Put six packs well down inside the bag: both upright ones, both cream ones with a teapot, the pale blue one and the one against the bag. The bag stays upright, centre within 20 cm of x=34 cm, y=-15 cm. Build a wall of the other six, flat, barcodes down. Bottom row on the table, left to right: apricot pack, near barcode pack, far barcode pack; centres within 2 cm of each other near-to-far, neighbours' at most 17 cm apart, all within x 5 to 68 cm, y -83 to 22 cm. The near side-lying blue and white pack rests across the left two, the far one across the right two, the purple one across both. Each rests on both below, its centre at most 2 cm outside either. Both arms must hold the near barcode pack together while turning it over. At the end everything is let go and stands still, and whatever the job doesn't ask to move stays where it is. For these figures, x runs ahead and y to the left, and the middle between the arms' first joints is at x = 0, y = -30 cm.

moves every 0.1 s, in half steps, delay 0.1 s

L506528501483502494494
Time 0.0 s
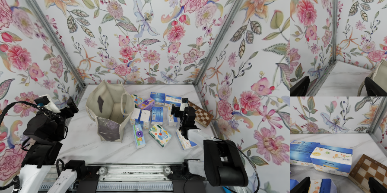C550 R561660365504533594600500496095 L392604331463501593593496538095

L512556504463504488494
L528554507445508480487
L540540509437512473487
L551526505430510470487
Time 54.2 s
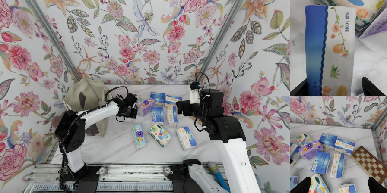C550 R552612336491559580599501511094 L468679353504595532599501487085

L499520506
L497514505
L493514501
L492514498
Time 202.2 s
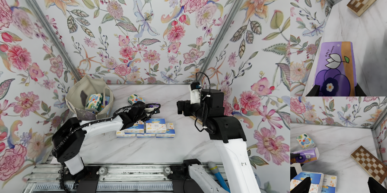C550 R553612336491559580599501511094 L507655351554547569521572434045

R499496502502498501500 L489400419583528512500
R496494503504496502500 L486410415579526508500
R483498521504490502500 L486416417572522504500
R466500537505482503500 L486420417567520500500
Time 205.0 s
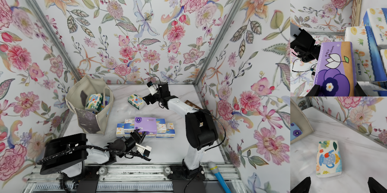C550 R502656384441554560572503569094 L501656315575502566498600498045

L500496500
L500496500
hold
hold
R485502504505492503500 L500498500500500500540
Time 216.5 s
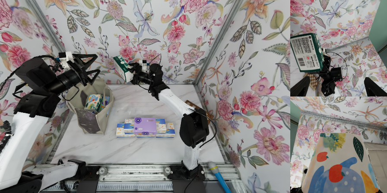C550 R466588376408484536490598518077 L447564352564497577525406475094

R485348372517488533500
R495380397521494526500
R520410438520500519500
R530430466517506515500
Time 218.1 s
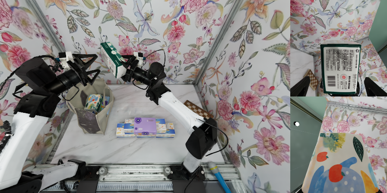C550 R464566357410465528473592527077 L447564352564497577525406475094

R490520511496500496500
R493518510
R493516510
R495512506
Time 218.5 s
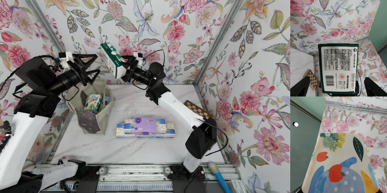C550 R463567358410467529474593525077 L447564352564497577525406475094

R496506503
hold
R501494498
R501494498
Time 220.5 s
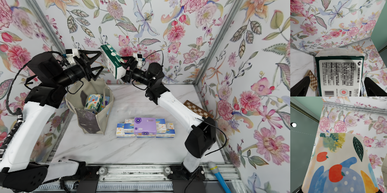C550 R463568358410468529475594524077 L448564360566498575524406476094

L510504507
L510506507
L508506506
L505504503
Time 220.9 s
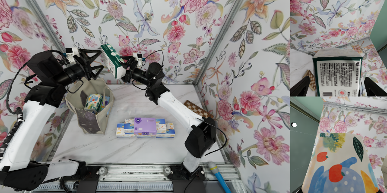C550 R463568358410468529475594525077 L449565361567498574524406477094

hold
hold
hold
hold
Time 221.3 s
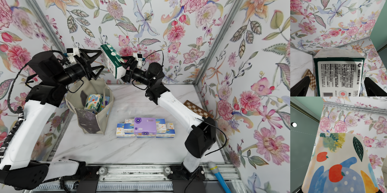C550 R463568358410468529475593525077 L449565361568498574523405477094

hold
L505500507500498500500
L508500515
L513500522
L513500527
L516500530
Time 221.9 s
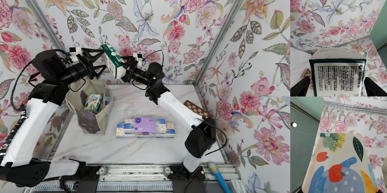C550 R463568358410468529475593525077 L452565363569499572522405477094

L518498531500494500500
L518498531503494499500
L518498531503494499500
L512498526
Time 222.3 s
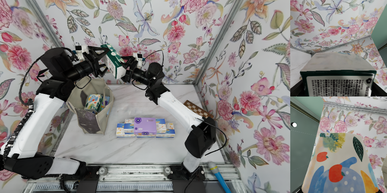C550 R463568358410468529475593525077 L457565367569499572523405478094

L509494522
L500490513503494499500
L496492509
L494494508
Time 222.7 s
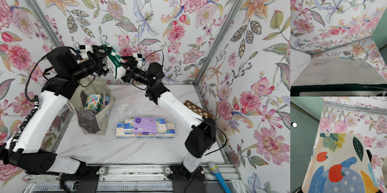C550 R463568358410468529475593525077 L459565369569499572523405477094

L495498506
L495498506502496501494
L495498506502496501494
L496498504500496500487
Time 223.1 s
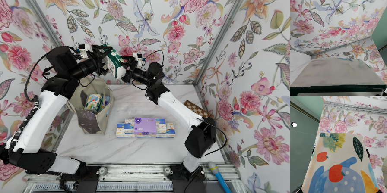C550 R463568358410468529475593525077 L458565369568499573523405477089

L496500504500498500487
L496500503500498500487
L496500503500498500487
L496500503500498500487
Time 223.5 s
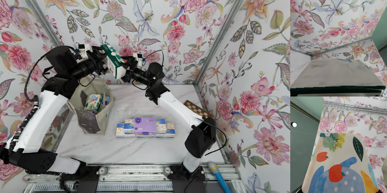C550 R463568358410468529475593525077 L458565369568499573523405477076

L496500503500498500487
L496500503500498500494
L498500504500498500494
L499500502500500500494
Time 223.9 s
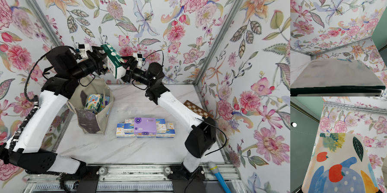C550 R463568358410468529475593525077 L458565369568499573523405477076

L499502502500500500504
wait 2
R498500499500500500519
R498500499500500500519
R500500500500500500512
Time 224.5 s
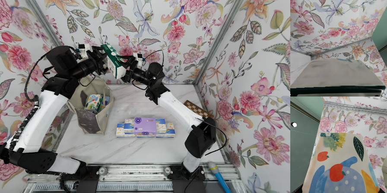C550 R463568358410467529474593526094 L458565370567499574523405478076

R499506502
R499506502
R497506501
R498504499
R498502499
R509502496500498500500
R518504491501498503500
R538512481
R559518476500496500500
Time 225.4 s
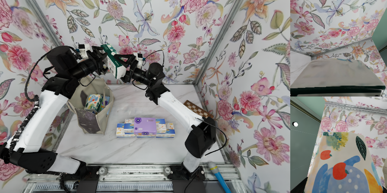C550 R464569358410467528474593526094 L458565370567499574523405478077

R575520470501498498500
R579520468501500498500 L499494497
R579538477501508489500 L498500499501498503500
R580554488498516481500 L498504499502498505500
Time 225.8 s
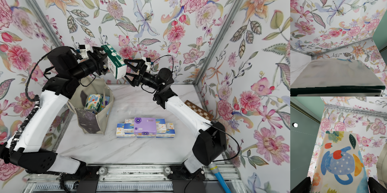C550 R476574356410469530476594526094 L458566370568499574523405478077

R597558499503530468500 L485524504500492518500
R612562504506544456500 L470544510498484530500
R619566499509550446500 L444570510495476551500
R618576496508554439500 L417588510494468566500
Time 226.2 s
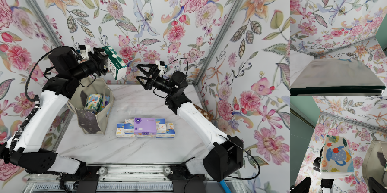C550 R494578355414480546496594534094 L457570371565506576533408479076

R614594494503554430500 L396600506491466581500
R612612495497554425500 L388600496492468588500
R609624492494552419500 L386600486485472589500
R608628485491550415500 L383598480480474586500
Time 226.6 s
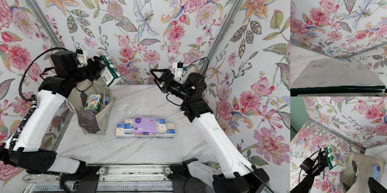C550 R512583352426499567533586538094 L442585374546531583567426491076

R606626475489544410500 L378602475470474579500
R607620469488540407500 L373602472464472572500
R609612460487534404500 L382610477458474566500
R610600454486530402500 L392622484451478563500
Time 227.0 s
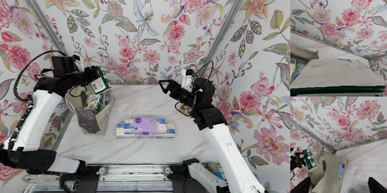C550 R527596348447525581572564527094 L425600372520554582587452510077

R611590448486524403500 L413642486443492561500
R612584442481520403500 L426656483436506562500
R606576443479516411500 L437648464435518559500
R597568443478512420500 L444634447435528555500
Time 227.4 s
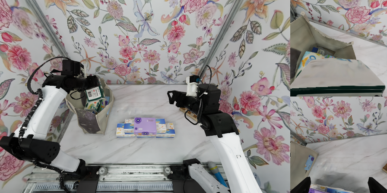C550 R542605342472546584595528516094 L415622373502577564596481519077

R574554454479508438500 L449614437440532548500
R554540464482504455500 L453606432441532542500
R532528476487502473500 L459592439450528533500
R521520481490502484500 L464582451457524528500
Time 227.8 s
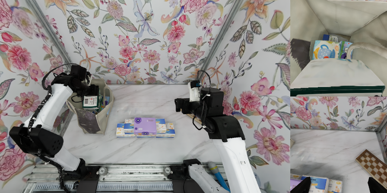C550 R551610337487556582599505513094 L410636367494589545600503507077

R512516486493502492500 L470576456465518521500
R509512487494502495500 L478574460471512514500
R508510488495502497500 L482562464477506511500
R508510488495502497500 L485544472482504509500
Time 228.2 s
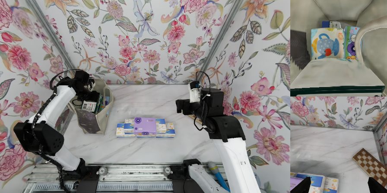C550 R551611337488558581599502513094 L408647362492594534600509498077

R507508490 L485522481489502508500
R504506493 L486512484490500506500
R502504496 L487508482490500506500
L487508482490500506500
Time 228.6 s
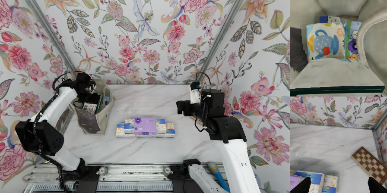C550 R552612335490559580599501512094 L408648362492594533599510498077

L487508482490500506519
L487508482490500506519
L489510481490500506512
L493508483491500504500
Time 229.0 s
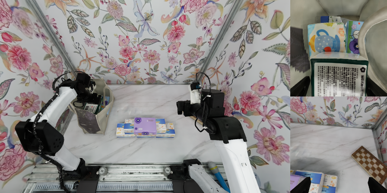C550 R552612335490559580599501512094 L407648362490594532599512497094

L496508487492500503500
L498506490
L499504493
L499504497
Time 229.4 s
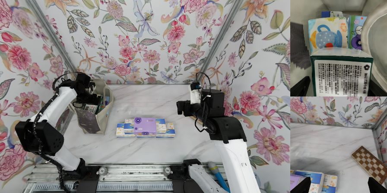C550 R552612335490559580599501512094 L406649360489595530599513497094

hold
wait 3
L501494489496500500500
L502488479491500500500
L501456489497502501500
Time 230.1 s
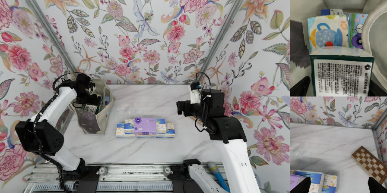C550 R552612335490559580599501512094 L406650358489596527599513497094

L501424507507506504500
L520394528527518509500
L539384533539530515500
L560378514555532512500
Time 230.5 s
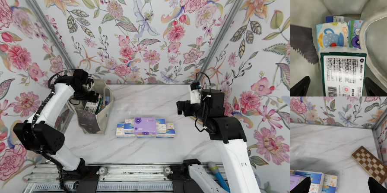C550 R552612335490559580599501512094 L407639361487593534598517493094

L576356500571532506500
L548338470586514494500
L517334453592496481500
L496348436594490473500
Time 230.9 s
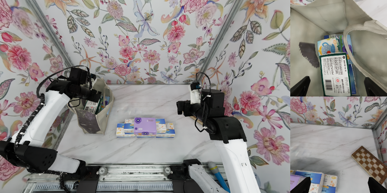C550 R552612335490559580599501512094 L415622355492578562597521486094

L494356432595488471500
L493378425590492471500
L491392420588494472500
L495414439570496477500
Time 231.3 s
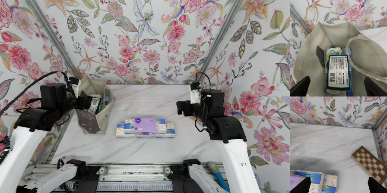C550 R552612335490559580599501512094 L412609340495549587599514498094

L498428459555498480500
L502438487538498486500
L505460503525500490500
L507466504518500491500
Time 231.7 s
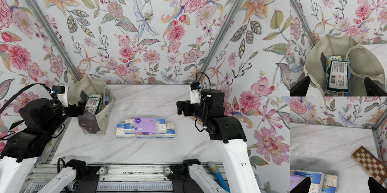C550 R552612335490559580599501512094 L411603334495533594600509502094

L508466502517502493500
L506466501517502493500
L509466500517502493500
L507472499513502493500
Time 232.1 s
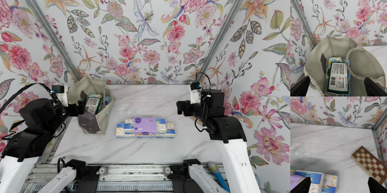C550 R552612335490559580599501512094 L411602335495530595600507502094

L507482499509502496500
L503488499
L501494498
hold
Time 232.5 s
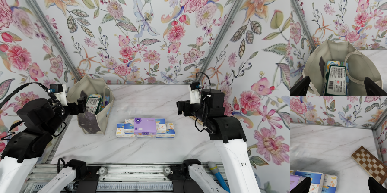C550 R552612336490559580599501512094 L412599335497526596600505502094

hold
L500504500
L500504500
hold
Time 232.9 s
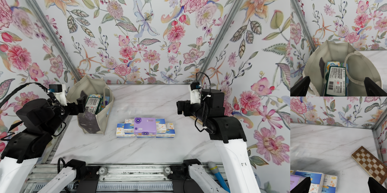C550 R552612336490559580599501512094 L412599335497526597600505502094

hold
hold
hold
hold
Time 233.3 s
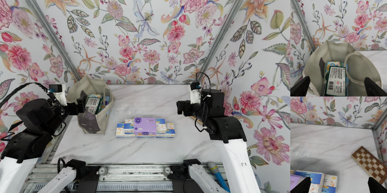C550 R552612336490559580599501512094 L412599335497526597600505502094

hold
hold
hold
hold
